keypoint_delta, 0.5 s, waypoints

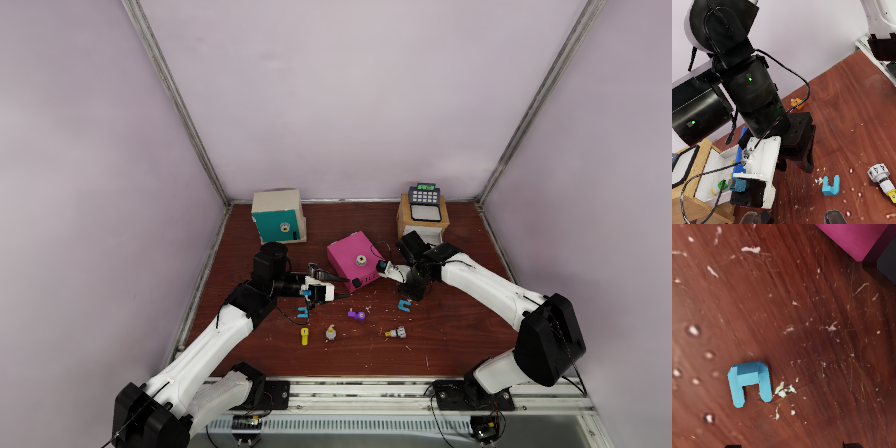R 210 770 387, -7 97 22, 43 -17 89, 43. L 9 594 300, 98 18 4, -7 57 -82, 30. Camera 873, -1 77 64, 100 2 0

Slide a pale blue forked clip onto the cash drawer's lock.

R499520508502496446492517462 L500500500500503496500498504
